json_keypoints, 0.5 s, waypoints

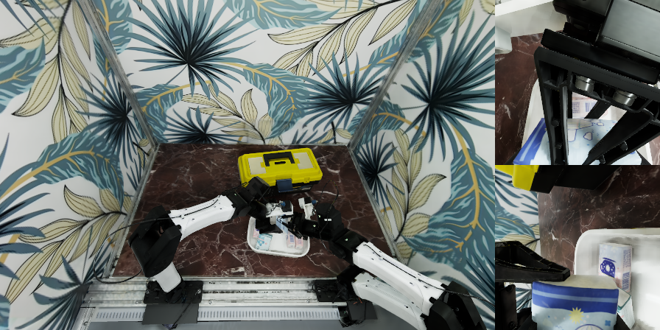R 208 -92 138, 42 77 -48, -6 -50 -87, 43. L 207 -74 148, -8 -74 -66, -99 10 1, 71. Camera -109 59 880, 63 -2 -78, -1 -100 2
{"right": {"points": [158.1, -184.7, 194.8, 210.1, -76.0, 165.1, 206.3, -107.4, 110.5]}, "left": {"points": [217.7, 15.7, 227.4, 162.3, -68.9, 148.4, 252.6, -78.3, 147.5]}}

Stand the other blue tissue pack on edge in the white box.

{"right": {"points": [158.1, -184.7, 194.8, 210.6, -71.8, 172.4, 205.7, -111.6, 103.3]}, "left": {"points": [217.6, 15.7, 227.4, 172.5, -70.0, 148.3, 242.5, -77.3, 147.5]}}
